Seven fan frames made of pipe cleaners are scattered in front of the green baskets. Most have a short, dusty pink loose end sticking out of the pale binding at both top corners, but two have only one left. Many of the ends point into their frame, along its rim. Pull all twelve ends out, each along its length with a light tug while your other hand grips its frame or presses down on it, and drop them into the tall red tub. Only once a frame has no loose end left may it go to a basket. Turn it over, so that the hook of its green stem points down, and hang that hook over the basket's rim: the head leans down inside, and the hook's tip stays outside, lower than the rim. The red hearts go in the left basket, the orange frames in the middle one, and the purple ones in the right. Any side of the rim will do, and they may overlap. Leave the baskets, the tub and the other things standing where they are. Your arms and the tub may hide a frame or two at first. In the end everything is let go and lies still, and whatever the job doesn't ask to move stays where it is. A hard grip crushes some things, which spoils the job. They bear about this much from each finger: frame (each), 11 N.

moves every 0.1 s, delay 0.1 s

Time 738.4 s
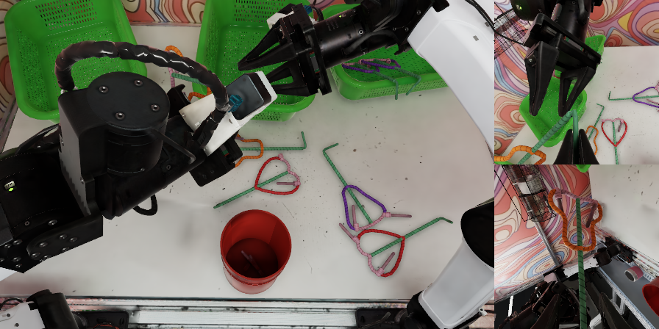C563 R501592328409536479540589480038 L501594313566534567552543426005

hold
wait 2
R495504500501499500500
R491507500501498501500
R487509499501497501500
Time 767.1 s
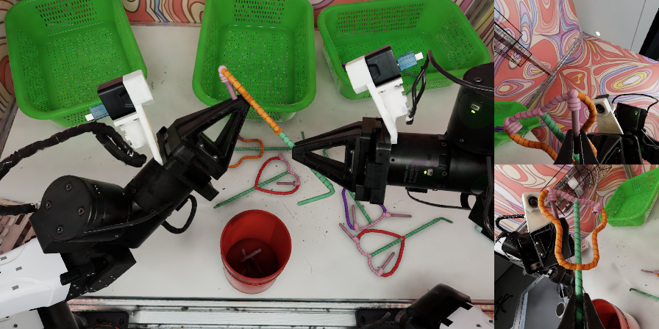C563 R515591299406526521533560573007 L501579306568455558528443423004

R500494506503502501500 L520535485499508509500
R500494505502502501500 L522537484499508510500
R500494505502502501500 L522537484499509510500
R501494506502503501500 L523537484498510511500
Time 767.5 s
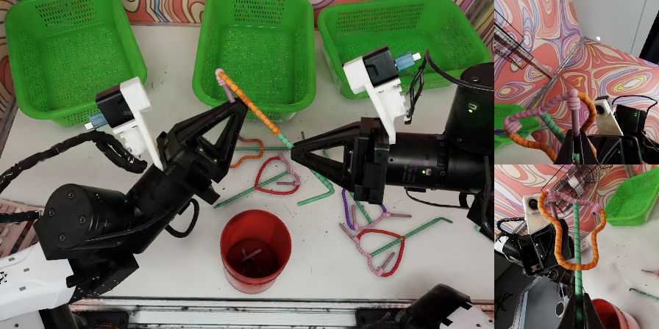C563 R514591299406526520533560573007 L501579306565452559528443423004

R501493506502503501500 L523536485498510512500
R501493506503503502500 L524536485498511513500
R501493506503503502500 L524536486498511513500
R501493506503503502500 L524536486498511513500
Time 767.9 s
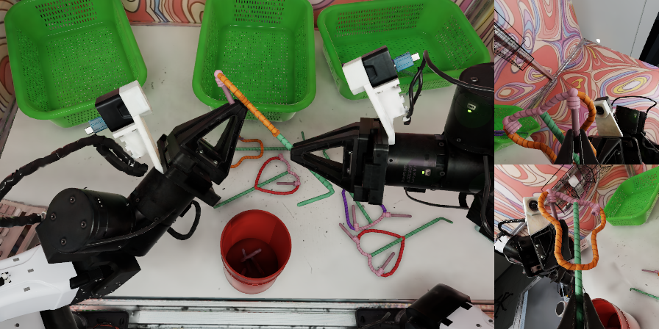C563 R514591299406527520533560573007 L501579306564452560528442423004

R501493506503503502500 L524536486498511513500
R501493506503503502500 L524535486498511513500
R501493506502503501500 L524536486498511513500
R501493506502503501500 L525538484498511513500
R501493506502503502500 L526540483498511513500
R501493506502503501500 L527542482498511513500
R501493507503503501500 L528544482498511514500
R501493507503503501500 L529546481498511515500
R501492507503503502500 L530546481498512515500
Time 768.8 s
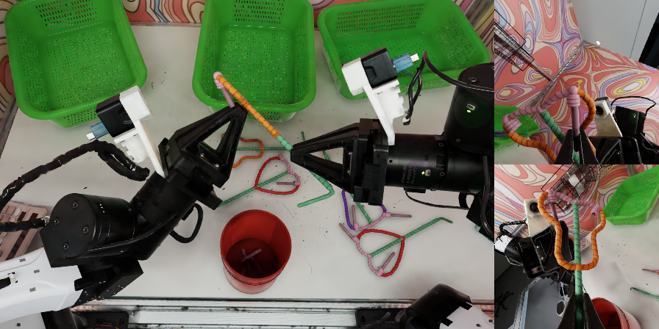C563 R514591299406527520532560573007 L501580305562450560528442424004

R501492507503503502500 L530545481498512515500
R501491508503504502500 L529543482498513516500
R501491508503504502500 L529542482498513516500
R501491508503504502500 L529542483498513517500
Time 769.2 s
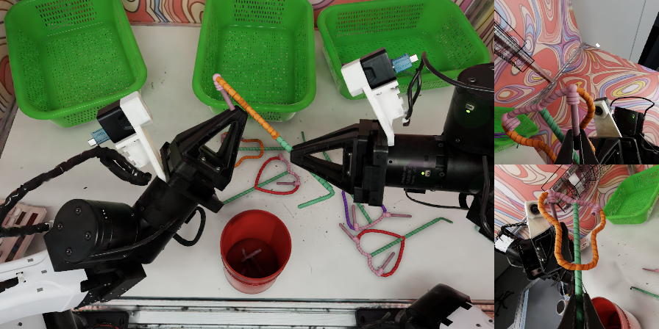C563 R514592299406527519532560573007 L501580304561449561527442424004

R501491508503504502500 L529542483498513517500
R501491508503504502500 L529542483498513517500
R501491508503504502500 L528541483498513516500
R501491508503504502500 L528541483498513516500
R501491508503504502500 L529543482498513516500
R501491508503504502500 L531546481498513516500
R501491508503504502500 L532548480498513516500
R501491508503504502500 L533550479498512517500
R501491508503504502500 L532548479498513517500
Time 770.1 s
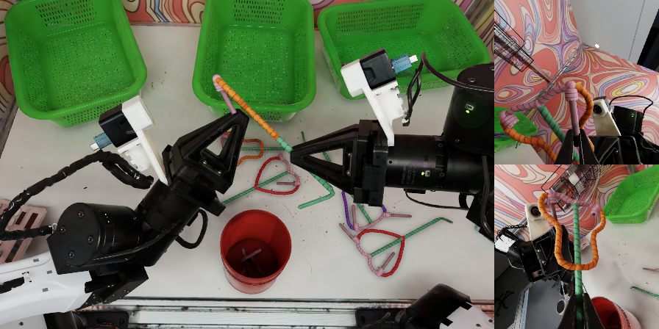C563 R514592299406527519532560573007 L501581304560448561527442423004

R501490509504504502500 L531547480498513518500
R501489509504504503500 L531546481498513519500
R501489509504504503500 L531546482498513519500
R501489508504504503500 L530544483498513518500
